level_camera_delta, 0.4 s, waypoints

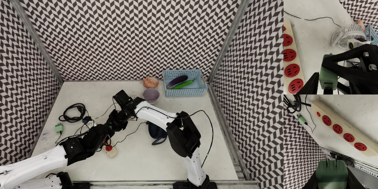R -181 729 378, -72 67 -20, 68 60 -42, 40. L -179 719 363, 19 62 76, 72 -61 32, 52. Camera 875, -1 77 64, 100 1 0

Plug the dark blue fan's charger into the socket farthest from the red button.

R500501500500500500460 L504515506499503500499
